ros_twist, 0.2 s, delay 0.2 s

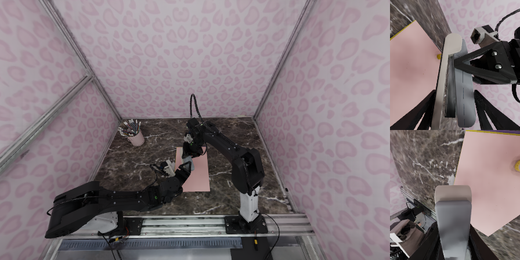R 304 -17 140, -15 46 -88, 22 -85 -48, 36. L 247 -18 136, 86 -44 -28, 10 -37 92, 65. Camera -47 -60 802, 64 0 -77, -1 -100 0

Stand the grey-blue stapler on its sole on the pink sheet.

right_twist: {linear: {x: -0.002, y: 0.001, z: -0.001}, angular: {x: 0.00, y: 0.00, z: 0.00}}
right_gripper: {position: 0.028}
left_twist: {linear: {x: 0.002, y: 0.000, z: -0.001}, angular: {x: 0.02, y: 0.00, z: 0.00}}
left_gripper: {position: 0.087}
